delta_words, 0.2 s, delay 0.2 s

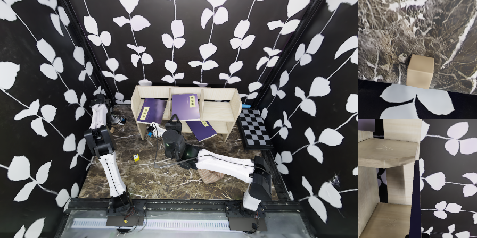R -8 528 433, 5 3 100, -6 -100 3, 9. L -460 797 590, -25 96 15, 0 15 -99, 76. Camera 893, 1 78 63, 100 -2 0

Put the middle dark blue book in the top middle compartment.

R right 9 down 53 away 13 tipaway 1 ccw 1 tipleft 1 close 9 L right 0 open 1
